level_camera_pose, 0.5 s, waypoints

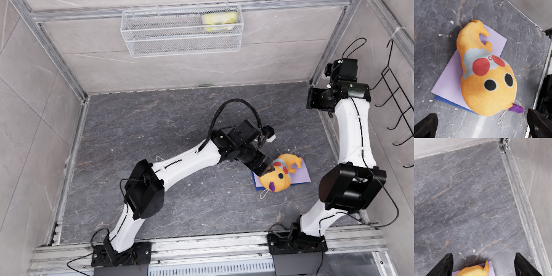R 381 696 558, 10 83 55, 98 0 -18, 62. L 179 803 382, 64 76 7, 51 -35 -79, 89. Camera 958, -1 86 51, 100 2 0
R595674390510583555598500482062 L545701346564576507551465421089

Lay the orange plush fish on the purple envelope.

L534693342567574508548465420090
